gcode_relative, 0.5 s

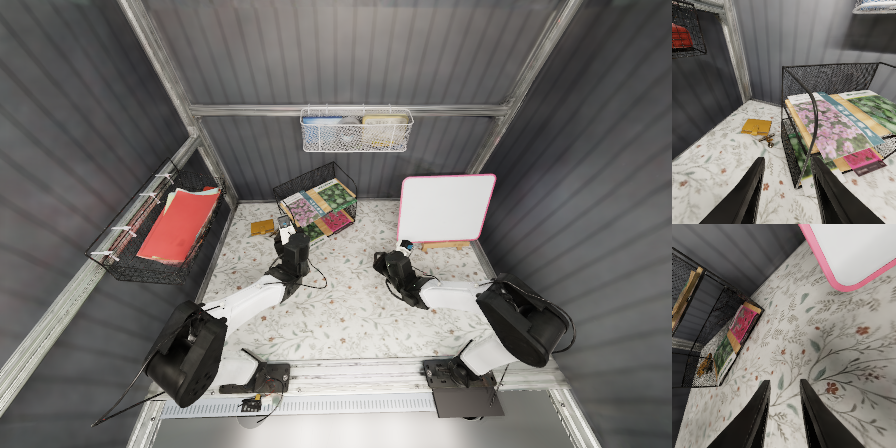R 365 -113 76, 82 19 -54, -22 -76 -61, 29. L 403 222 205, 92 33 -23, 34 -94 3, 46. Camera -50 62 797, 63 -1 -78, -2 -100 -1

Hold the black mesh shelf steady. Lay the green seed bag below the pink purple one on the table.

T1 G91 G1 X11.7 Y56.5 Z-6.2 A9.1 B2.1 C0.2 S28.2
T2 G91 G1 X-5.1 Y-32.8 Z6.9 A-0.1 B3.9 C-0.1 S45.4
